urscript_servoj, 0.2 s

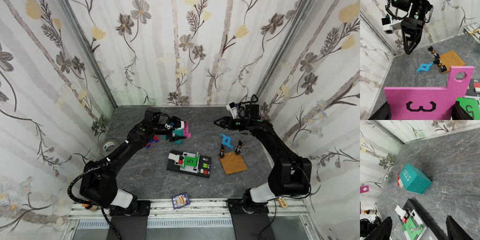R joints 0 86 69 -31 -49 9, 383 -181 244, 44 75 -49, 38 -65 -66, 71. L joints -23 84 65 -11 53 48, 310 24 284, 15 -94 -32, -93 -2 -38, 76. Camera -130 52 908, 63 -1 -78, -2 -100 0
servoj([-0.0079, 1.5052, 1.2105, -0.5356, -0.8622, 0.1490]) # right
rq_move(67) # right
servoj([-0.4028, 1.4656, 1.1394, -0.1935, 0.9171, 0.8303]) # left
rq_move(53) # left

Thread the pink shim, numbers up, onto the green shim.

servoj([-0.0033, 1.4932, 1.1860, -0.5548, -0.6236, 0.2139]) # right
rq_move(64) # right
servoj([-0.4646, 1.3845, 1.1018, -0.3284, 0.7046, 0.6714]) # left
rq_move(63) # left
